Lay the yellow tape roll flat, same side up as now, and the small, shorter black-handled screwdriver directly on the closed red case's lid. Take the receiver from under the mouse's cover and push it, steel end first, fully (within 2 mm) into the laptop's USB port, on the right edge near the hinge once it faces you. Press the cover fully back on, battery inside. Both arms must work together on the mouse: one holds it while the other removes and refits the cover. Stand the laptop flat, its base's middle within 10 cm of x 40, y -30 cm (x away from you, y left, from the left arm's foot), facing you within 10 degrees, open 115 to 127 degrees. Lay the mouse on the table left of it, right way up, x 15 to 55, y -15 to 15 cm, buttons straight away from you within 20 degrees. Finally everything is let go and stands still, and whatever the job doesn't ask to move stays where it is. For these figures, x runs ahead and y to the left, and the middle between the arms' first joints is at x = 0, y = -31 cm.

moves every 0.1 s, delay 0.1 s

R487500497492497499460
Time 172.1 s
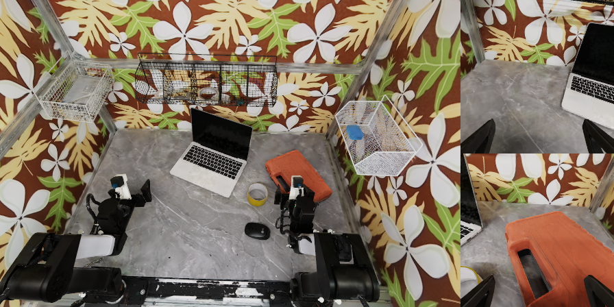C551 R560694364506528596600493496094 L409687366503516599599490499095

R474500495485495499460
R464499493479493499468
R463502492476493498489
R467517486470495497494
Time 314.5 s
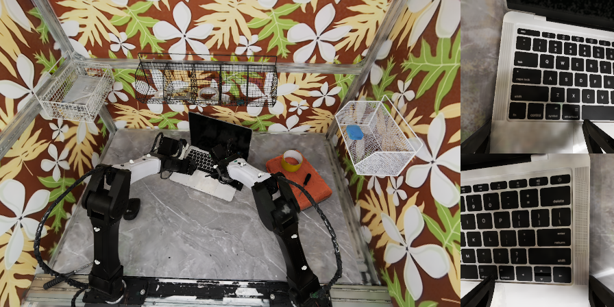C551 R499717384504594535591511459094 L449717402528584547594485470094

R467487489500493513500 L528496467491506492500
R467486491500493513500 L528497470491507493500
R467486492500494513500 L528496473491507493500
R467486492500494513500 L528496473491507493500
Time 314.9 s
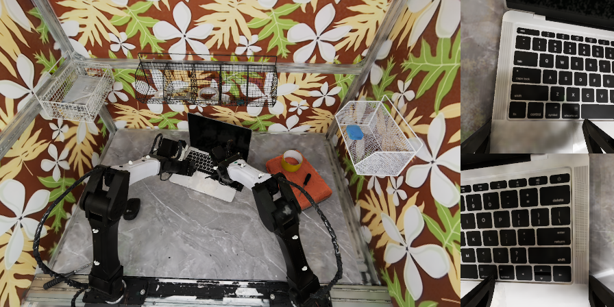C551 R499717383504594535591511460094 L449717401528584547595485471094

R467486492500494513500 L528496473491507493500
R468487493500494513500 L528496473491507493500
R468487493500494512500 L528497473491507493500
R468487494500494512500 L528496473491507493500
R468487494500494512500 L528496473491507493500
R465485492501494514500 L529495469491507491500
R463484490501493516500 L529495466490506489500
R463483485502492517500 L527494460490505488500
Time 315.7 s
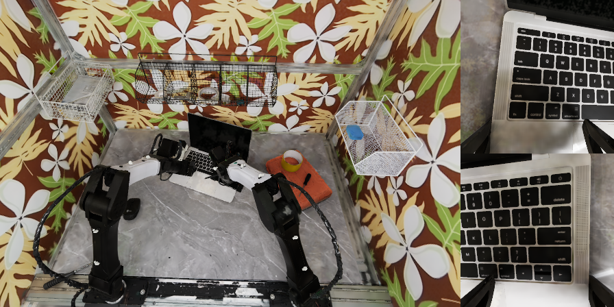C551 R499717382503594535591511461094 L448717400528584547595485472094

R463481482502491518500 L525493455490504487500
R463480480502490519500 L523493450490504486500
R463479480502489520500 L522493449490503485500
R464480481502489519500 L521493449491502486500
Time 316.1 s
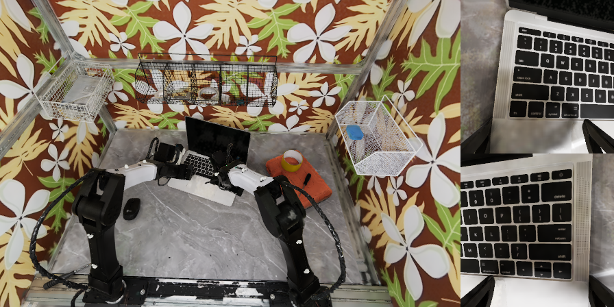C551 R498717377499594535592514464095 L447716394529583547595482475094

R464480481502488517500 L520493450492501487500
R464481481502488516500 L519494450492501488500
R464481480502487515500 L519494451493501490500
R464481480502487515500 L519495452493500491500
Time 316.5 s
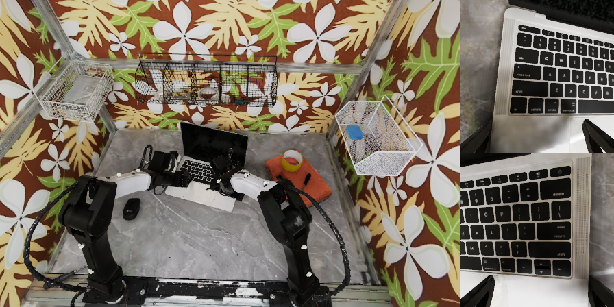C551 R497717370494594534593517469095 L445716384530583547595477480094

R465481480502487515500 L518495452494500491500
R465481481502487515500 L517495454494500491500
R464481481502488515500 L516495455495500491500
R464481482502488515500 L516495459495500492500
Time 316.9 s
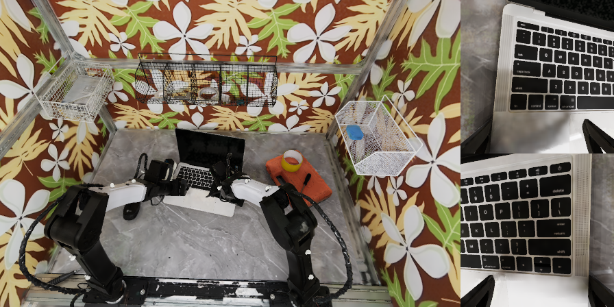C551 R496717364492594533595517475095 L443716374528583548596476486094

R465481483502488515500 L516495461496500492500
R466481486502489515500 L516495466496500492500
R466481488502490515500 L516495469496501492500
R466481492502491515500 L517495477496502492500
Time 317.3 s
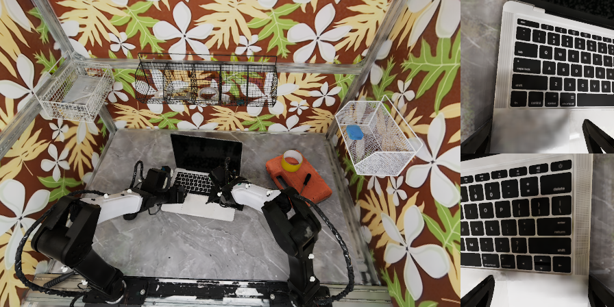C551 R495716359490594532597517480095 L442716366525583549597476491094

R467481495502492515500 L518494482496504492500
R473482500502493515500 L514494488496505492500
R478483503502494515500 L511493490496505492500
R479483503501494514500 L511493490496505492500
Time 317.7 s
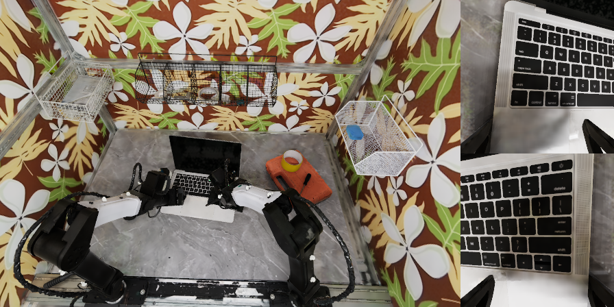C551 R495716358489594533597518482095 L441716364525583550597476493094

R482484505501494514500 L508493491497505492500
R485485505501494513500 L505493492497505493500
R488486506502495513500 L503494492497505494500
R488487506502495511500 L503494492497505495500
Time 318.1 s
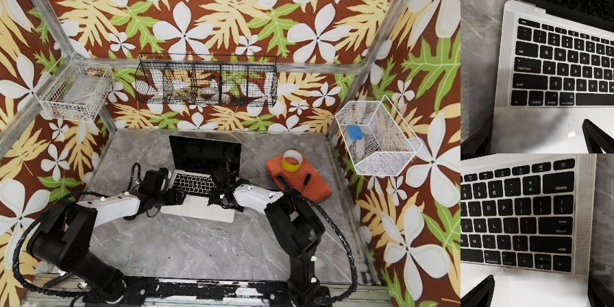C551 R495716357485594532596521484095 L441715364528583549596473492094

R491488507502496510500 L502494492498504496500
R494490507502497509500 L500495493498504496500
R496490508502497508500 L497495493498504497500
R496491508503497508500 L498495493498503497500
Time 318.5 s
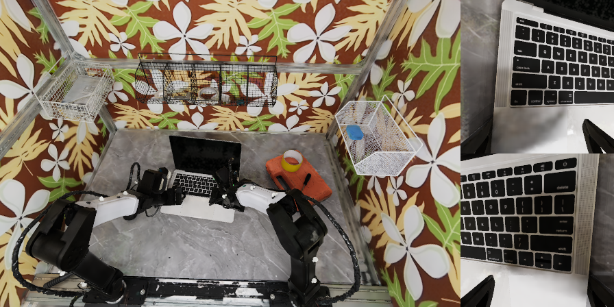C551 R495716357481593531596524485095 L441715364530583547595471490094

R495491507503497506500 L498496494498502498500
R495492508503498506500 L498496494
R496492508503498505500 L498496494
R496492508503498505500 L498496494
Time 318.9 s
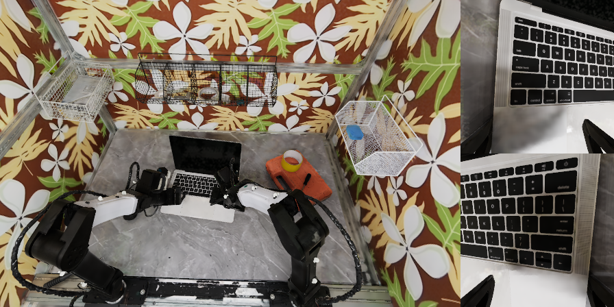C551 R495715357479593531595526485095 L441715364532582547594469489094

R495492508503498505500 L498496494
R495492508503498505500 L499496495
R495492508503498505500 L499497497
R495492508503498505500 L499497500
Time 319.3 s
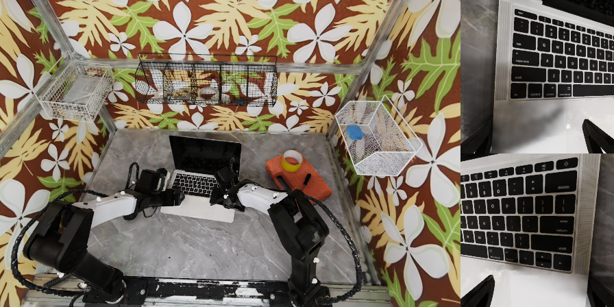C551 R495715357479593531595526486095 L441715362533584544594468490094

R495492508503499505500 L500497502
R495492508503499504500 L500497504
R495492508503499504500 L500497504
R495492508503499504500 L500498504
R495492508503499504500 L500498504
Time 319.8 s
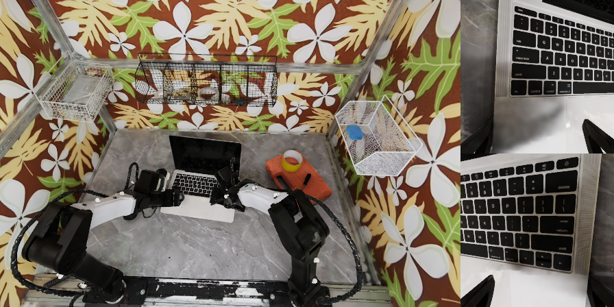C551 R495715357479593530595527486095 L440714361533584544594468489094

R495493507503499504500 L500498503
R495492508503499504500 L500498503
R496493507503499504500 L500498503
R495493508503499503500 L500498503
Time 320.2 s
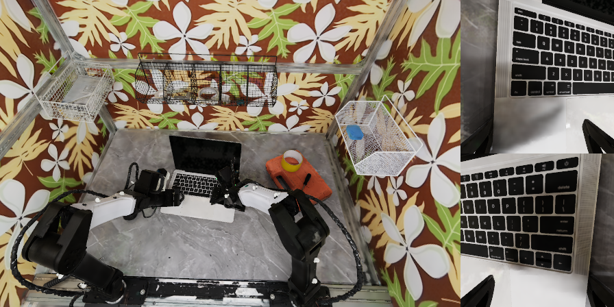C551 R495715357478593530595527486095 L441714362533583544594468489094

R495493507504499503500 L500499502
R495493507504499503500
R495493507504499503500
R496493507503499503500
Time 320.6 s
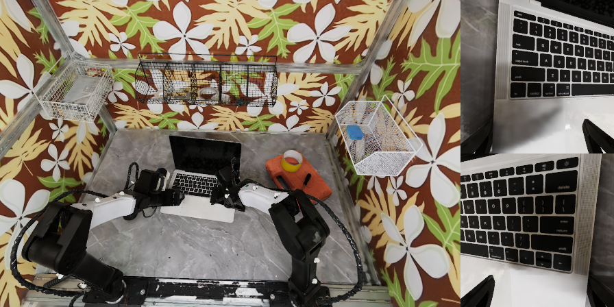C551 R495715357478593530595528486095 L441714362534583545594468489094

R501487505503499503500
R506481502503499503500
R516465503506497501500
R526451503509496499500
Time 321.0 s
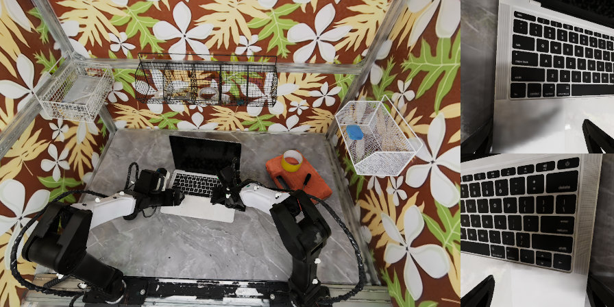C551 R495714357475592530595530487095 L441714362533583545594468489094

R536461503513493495495
R546483499514491490495
R551508495514489485493
R549516497515487483493
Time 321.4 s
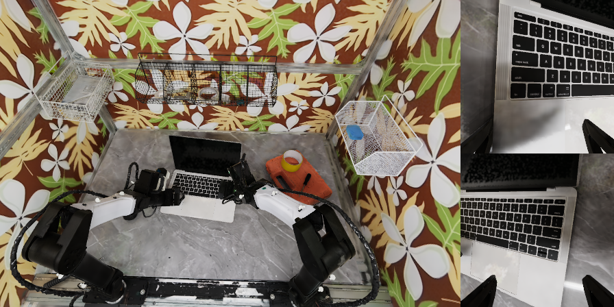C551 R505703358471586542595531501089 L441714362533583545594468489094

R547509504520487484493
R544501510523487486493
R541497512524488487493
R536496513521489488493
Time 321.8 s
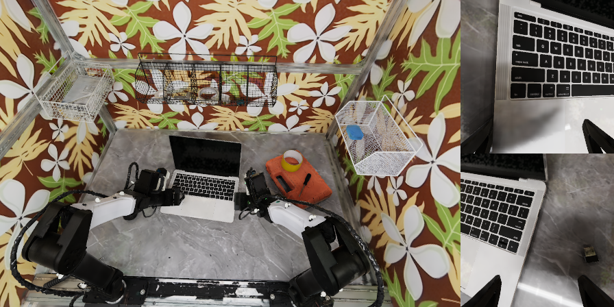C551 R516708356474582550596521516080 L441714362533583545594468489094

R529496511518490490493
R523498510515492491493
R517501506512493493493
R513502504509495494493
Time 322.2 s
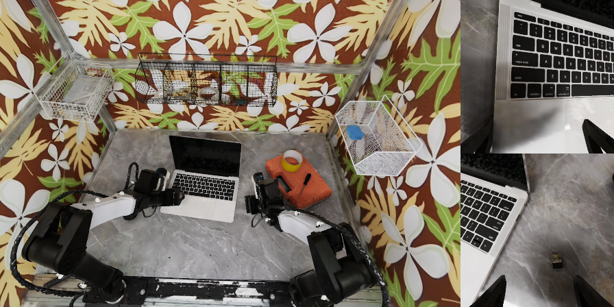C551 R525709358475575561596509528070 L441714362533583545594468489094

R512502504507496496493
R511502504505498496493
R512504503504498496493
R512507501503498496493
